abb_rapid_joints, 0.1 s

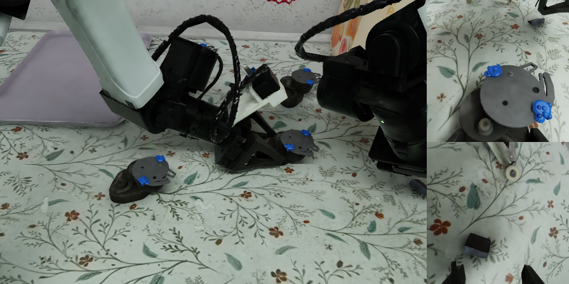R joints 33 94 46 -57 36 76, 220 -276 54, 19 -60 -78, -64 -68 36, 48. L joints -36 126 56 33 43 28, 306 -68 21, 4 -90 -44, -100 -4 -1, 54. Camera -141 37 413, 76 -2 -65, -1 -100 3
T_ROB_R: MoveAbsJ [33.3,93.7,45.8,-57.2,36.1,76.4], vmax, fine, tool0;
T_ROB_R: g_MoveTo 47.6;
T_ROB_L: MoveAbsJ [-36.3,126.3,55.6,33.1,43.3,28.3], vmax, fine, tool0;
T_ROB_L: g_MoveTo 53.8;

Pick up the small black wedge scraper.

T_ROB_R: MoveAbsJ [37.4,95.2,43.5,-54.2,43.4,103.9], vmax, fine, tool0;
T_ROB_R: g_MoveTo 48.1;
T_ROB_L: MoveAbsJ [-36.5,126.7,55.7,32.4,43.7,28.4], vmax, fine, tool0;
T_ROB_L: g_MoveTo 12.8;
